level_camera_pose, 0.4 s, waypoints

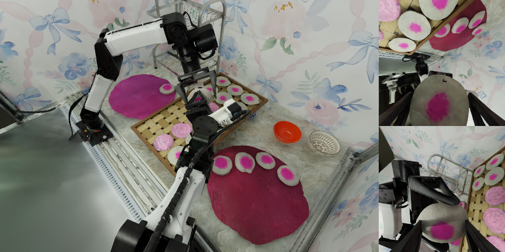R 40 406 421, 2 -4 100, 42 91 2, 67. L 38 410 434, 28 63 -73, 95 -31 11, 91. Camera 672, 0 79 62, 100 0 0
R510601355502496600542591502067 L509603358528563427595469511091

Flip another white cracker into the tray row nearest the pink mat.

R510601355502496600542591502053 L510602358529562427594468510093
